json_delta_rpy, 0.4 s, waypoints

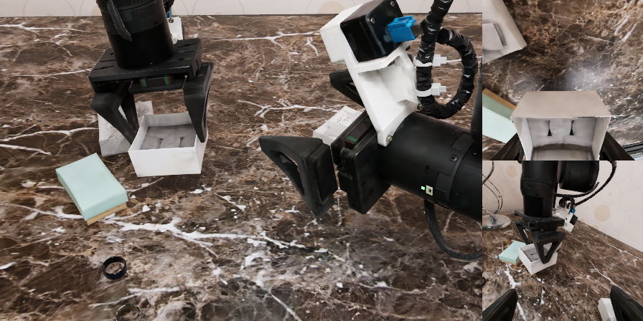R 207 -51 151, 72 68 -15, 69 -69 20, 95. L 275 88 81, -7 -14 -99, -7 -99 15, 70. Camera -146 9 397, 76 0 -65, 0 -100 -1

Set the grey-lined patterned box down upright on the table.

{"right": {"position": {"x": -1.8, "y": -1.7, "z": -9.6}, "rotation": {"roll": -1.6, "pitch": 1.0, "yaw": 0.0}}, "left": {"position": {"x": 21.8, "y": -7.9, "z": -44.2}, "rotation": {"roll": 8.5, "pitch": -2.8, "yaw": 15.5}, "grip": 0.70}}
